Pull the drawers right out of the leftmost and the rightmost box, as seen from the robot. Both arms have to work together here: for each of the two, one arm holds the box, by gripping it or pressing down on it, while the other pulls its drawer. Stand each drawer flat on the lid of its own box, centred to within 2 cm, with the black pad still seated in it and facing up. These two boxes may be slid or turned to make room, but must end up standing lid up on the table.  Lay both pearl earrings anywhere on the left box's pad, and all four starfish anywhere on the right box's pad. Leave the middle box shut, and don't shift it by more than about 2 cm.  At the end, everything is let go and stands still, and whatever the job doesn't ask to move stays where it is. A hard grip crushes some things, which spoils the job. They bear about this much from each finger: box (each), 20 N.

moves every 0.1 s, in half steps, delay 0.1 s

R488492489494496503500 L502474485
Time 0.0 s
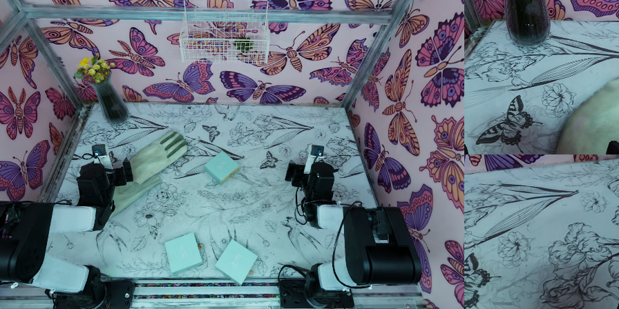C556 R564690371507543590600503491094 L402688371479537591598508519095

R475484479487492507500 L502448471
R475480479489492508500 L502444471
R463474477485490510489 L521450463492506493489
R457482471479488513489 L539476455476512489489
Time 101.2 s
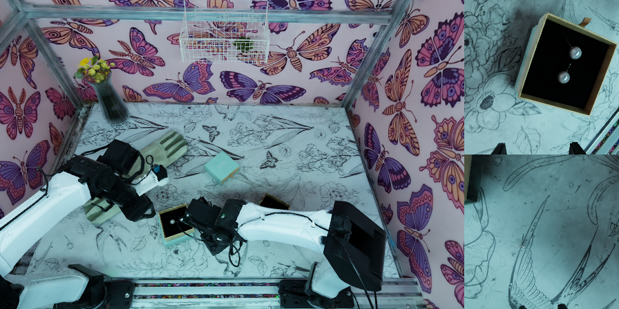C556 R493699308489598517580498560021 L444681323533594503564480426044

R478512499504508505500 L499494497497504494500
R480510498504508505500 L499492497497504494500
R480510498504508505500 L500492496497504494500
R482508499504506505500 L500492496497502494500
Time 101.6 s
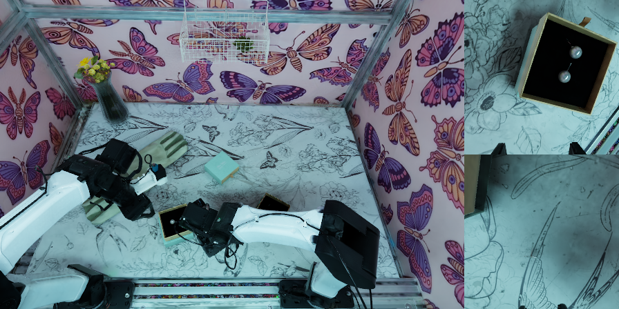C556 R490701308488598518582499558021 L443681324534594503563479425044

R487504499504504505500 L502494497496502495500
R491502500 L502494497496502495500
R493500501 L503494495
R494498499 L503494495
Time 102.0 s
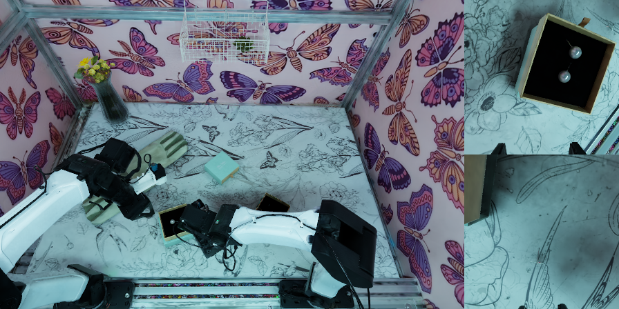C556 R489702308487597518582500557021 L443681324535594502563478425044

R496498500 L503496495
R496498500 L502496497
R496498500
hold
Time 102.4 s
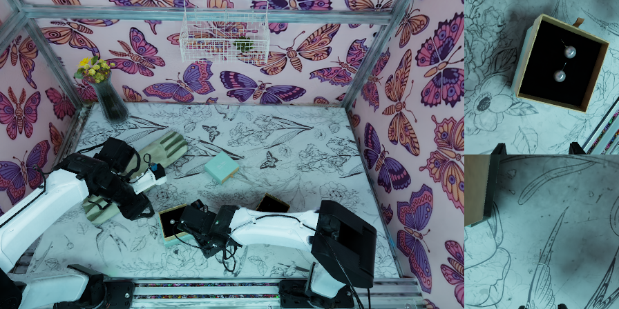C556 R489701308487597519582500557021 L444680323536593501562476425044

hold
hold
hold
R495512504
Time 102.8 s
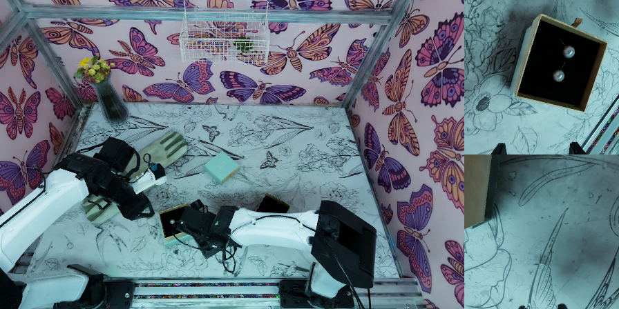C556 R489701308487597520583500556021 L444680323537593500562476425044

R492522507
R489536512
R488544514
R489540515
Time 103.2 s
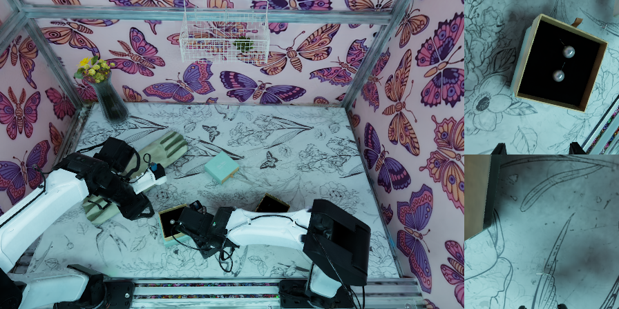C556 R487706308488597520583499556021 L444680323537593500562476425044

R489534515
R492524514
R494522515
R498514512
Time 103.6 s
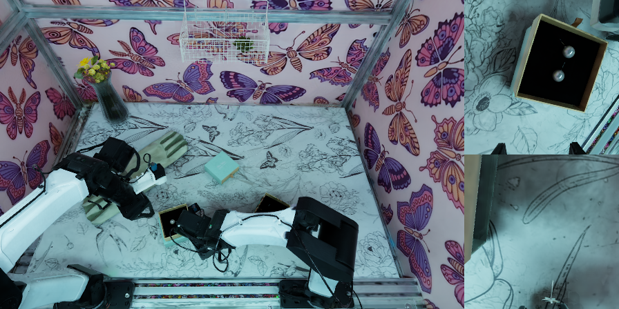C556 R486711309487597520583500556021 L444680323537593500562476425044

R501510510
R503506506499498497495
R506506506499498497495
R506504506499498497494
